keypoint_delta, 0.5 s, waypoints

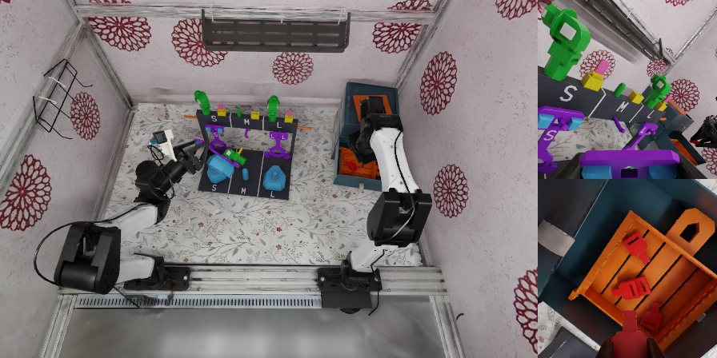R 312 776 516, 14 95 27, 44 19 -88, 23. L -197 714 505, 62 -9 78, 59 -59 -54, 64. Camera 972, 1 88 48, 100 -2 0

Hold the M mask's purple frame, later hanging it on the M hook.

R523572514541506455518492493 L500500500476524522524476478
